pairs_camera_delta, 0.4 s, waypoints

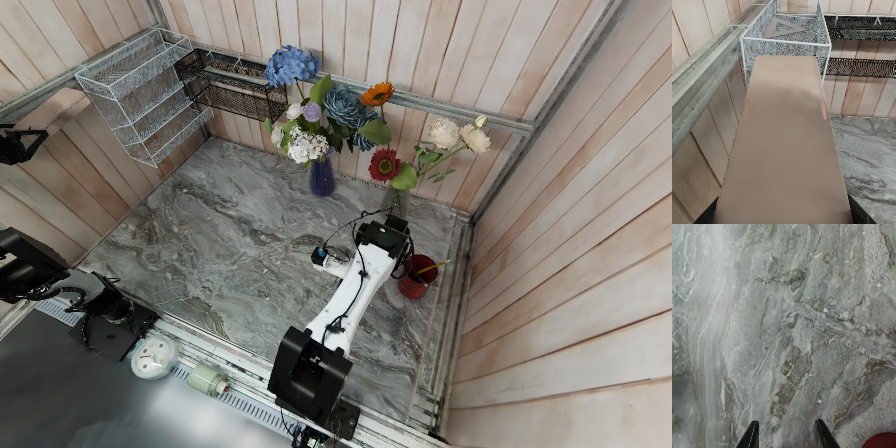R 26 153 719, -33 45 83, 38 -74 55, 29. L -706 -211 691, 28 -58 77, 96 25 -15, 64. Camera 860, 1 -58 -82

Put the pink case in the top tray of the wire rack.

R: position x=+0 y=+0 z=+0 grip=+1 | L: position x=+23 y=-51 z=+40 rotation rx=+0.1 ry=+0.0 rz=-0.9 grip=-14
